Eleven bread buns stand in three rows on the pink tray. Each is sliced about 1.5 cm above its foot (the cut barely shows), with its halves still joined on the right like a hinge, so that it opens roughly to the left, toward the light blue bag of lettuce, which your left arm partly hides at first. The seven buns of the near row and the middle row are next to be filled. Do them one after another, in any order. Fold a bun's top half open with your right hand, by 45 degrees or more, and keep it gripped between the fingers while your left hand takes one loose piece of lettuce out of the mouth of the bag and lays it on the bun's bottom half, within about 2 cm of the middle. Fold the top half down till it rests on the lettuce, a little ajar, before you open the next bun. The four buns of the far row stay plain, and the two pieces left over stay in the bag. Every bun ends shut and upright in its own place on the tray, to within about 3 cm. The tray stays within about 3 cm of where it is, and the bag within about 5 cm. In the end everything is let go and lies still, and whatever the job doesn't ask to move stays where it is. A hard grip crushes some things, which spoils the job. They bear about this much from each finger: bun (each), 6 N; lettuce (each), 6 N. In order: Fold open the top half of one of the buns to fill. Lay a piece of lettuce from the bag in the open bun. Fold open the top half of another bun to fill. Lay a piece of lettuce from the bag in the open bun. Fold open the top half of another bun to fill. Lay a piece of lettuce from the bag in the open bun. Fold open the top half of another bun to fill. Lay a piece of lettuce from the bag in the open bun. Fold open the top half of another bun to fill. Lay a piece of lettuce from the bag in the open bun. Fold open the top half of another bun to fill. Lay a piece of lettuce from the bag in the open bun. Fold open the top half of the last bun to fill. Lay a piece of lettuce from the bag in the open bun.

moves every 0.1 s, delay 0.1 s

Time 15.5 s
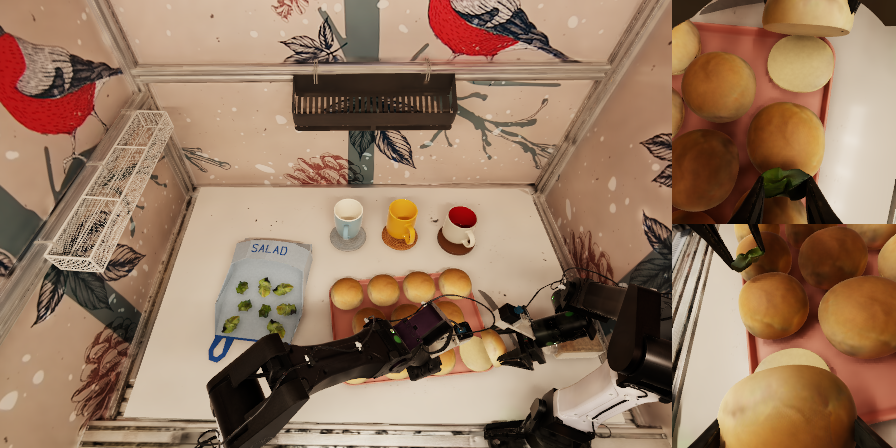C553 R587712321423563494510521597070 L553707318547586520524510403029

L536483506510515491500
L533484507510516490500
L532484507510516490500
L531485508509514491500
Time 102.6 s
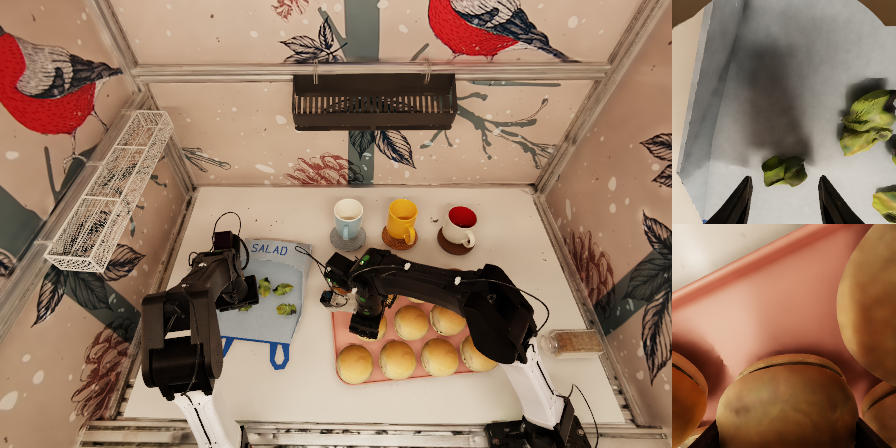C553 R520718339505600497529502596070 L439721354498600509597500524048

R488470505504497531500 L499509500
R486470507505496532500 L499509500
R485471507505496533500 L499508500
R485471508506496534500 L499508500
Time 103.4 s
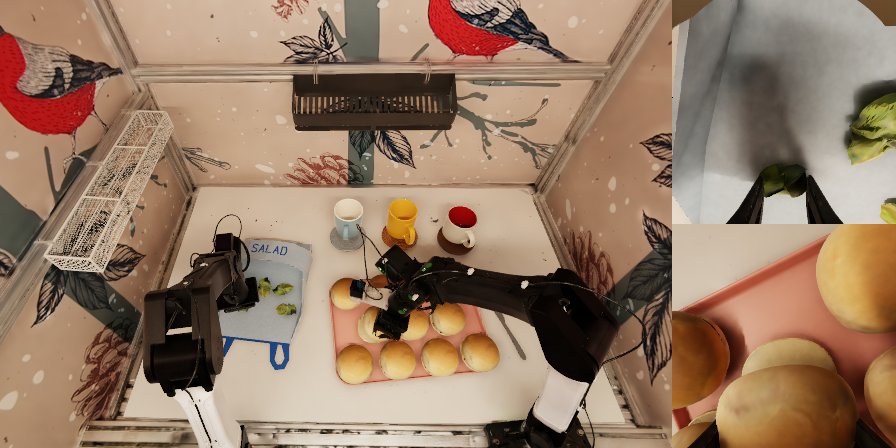C553 R525714337459591496528517594070 L439723354498600507597500524029

R485469510509495535500
R487472509509495535500
R489477508509496531500 L500498500
R492481507508496527500 L500494500
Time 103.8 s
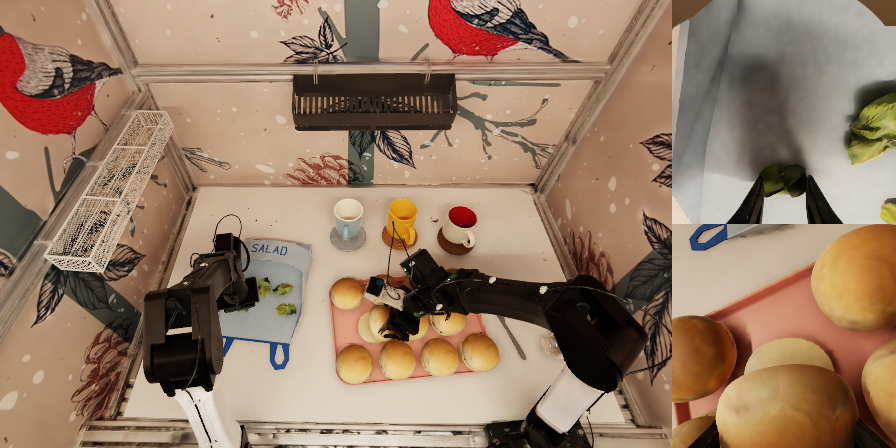C553 R526714337438579497525523594070 L439723354498600507597500524029

R492485505508497521500 L501485500501502500500
R494489504506497515500 L501475499501503500500
R494488504505498510500 L501463498504510499500
R495488504504498507500 L502451498507516498500
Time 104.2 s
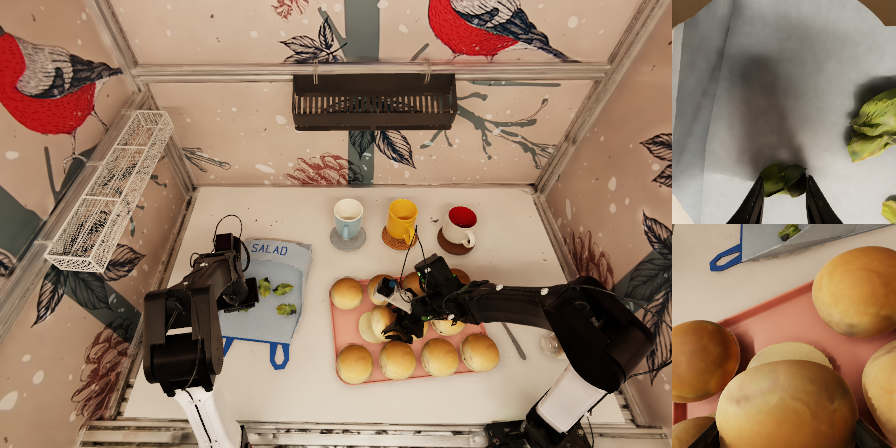C553 R526714337427568499521524595070 L439723353498600506598500522029

R495489503504498506500 L508446499511522497500
R495489503504498505500 L517448498512525496500
R495489503504498505500 L528459495511527495500
R496489503504498505500 L536469490509527495500
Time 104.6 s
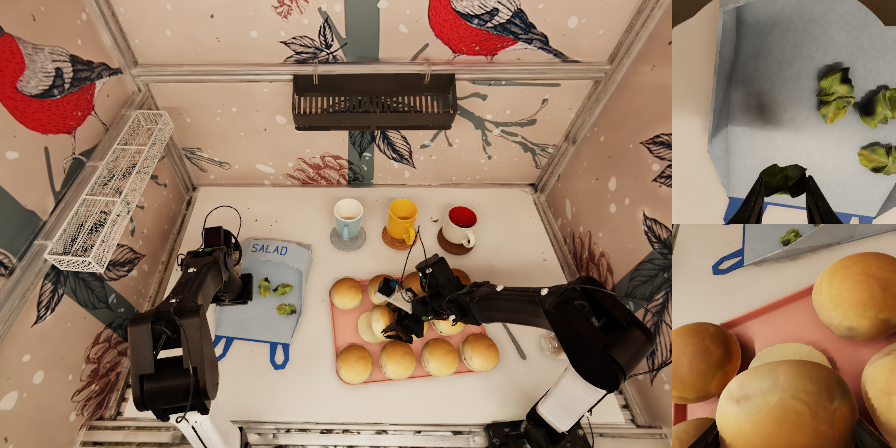C553 R526714337426567499520524595070 L439710353501599516600498504029

R496490503503499504500 L541478488508527495500
R497491502503499503500 L545481489509528495500
R497492502503499503500 L545482491511527495500
R497493502502499502500 L545482493512527495500
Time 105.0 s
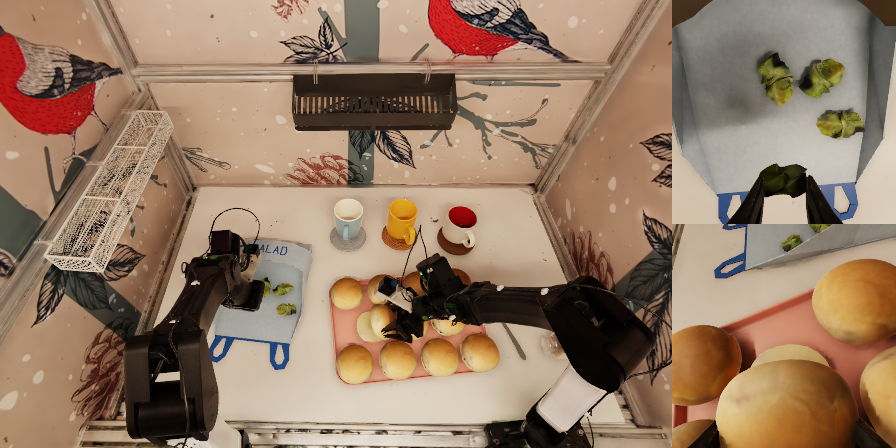C553 R526713338424565499519523595070 L449706349509598520597495478029

R498494502 L545482496513527494500
R498495502 L545483497514527494500
R499496502 L545485497514527494500
R499497502 L546485496514527494500
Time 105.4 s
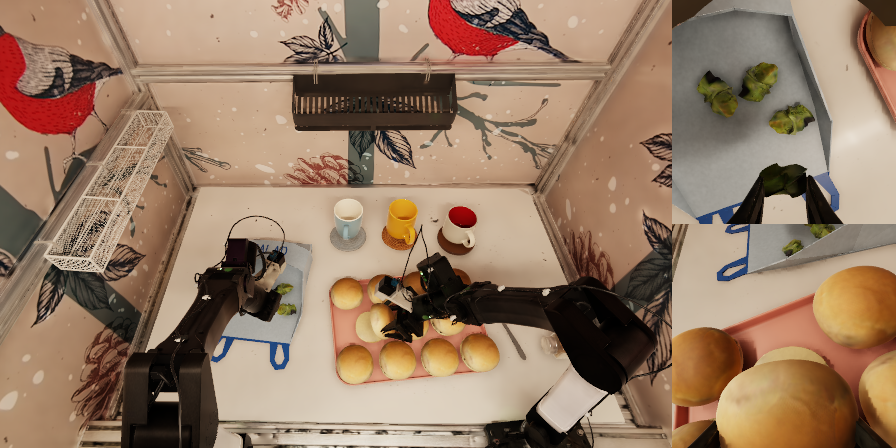C553 R526712338424564499518523596070 L462705345518595523588495453029

R499498502 L546485497514527493500
R499498502 L546485497514526493500
R499498502 L546485497514526493500
R499498502 L547485497514527493500
